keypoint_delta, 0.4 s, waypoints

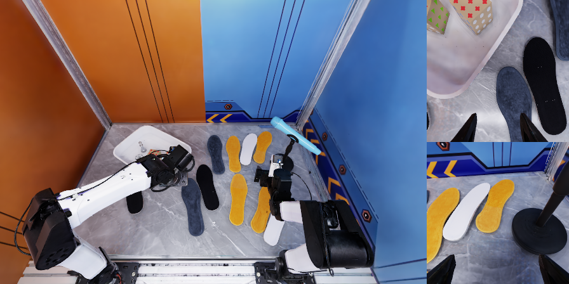R 249 708 442, 8 41 91, 100 1 -9, 92. L -148 658 370, 0 90 44, 100 -2 4, 52. Camera 788, 0 76 65, 100 1 0

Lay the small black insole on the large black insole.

R500500500 L556517460471496526467492491
